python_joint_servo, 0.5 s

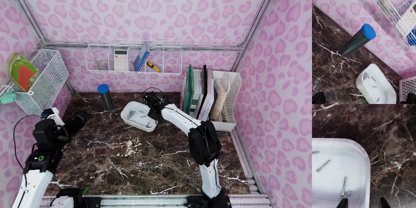R joints 34 117 98 -47 17 55, 432 -72 117, 48 -2 -88, -36 -92 -18, 34. L joints 3 44 43 -18 9 -42, 305 298 282, 94 -9 -34, 17 -72 67, 92. Camera -107 -46 876, 64 -1 -77, -1 -100 1
right.servo_j([0.590, 2.051, 1.716, -0.821, 0.293, 0.952])
right.gripper.move(0.034)
left.servo_j([0.057, 0.775, 0.758, -0.315, 0.149, -0.741])
left.gripper.move(0.092)

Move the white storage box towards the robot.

right.servo_j([0.590, 2.155, 1.882, -0.975, 0.286, 0.989])
